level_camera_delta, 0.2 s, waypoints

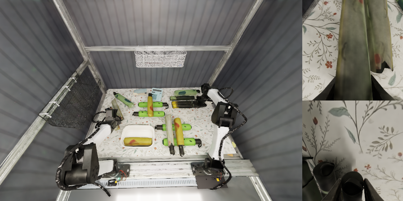R 431 753 547, -1 99 14, 1 14 -99, 33. L -312 728 376, -28 80 53, 87 -2 49, 43. Camera 795, -1 77 63, 100 1 0

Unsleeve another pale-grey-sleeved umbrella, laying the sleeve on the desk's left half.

R498509506502499502467 L496525488493498500462
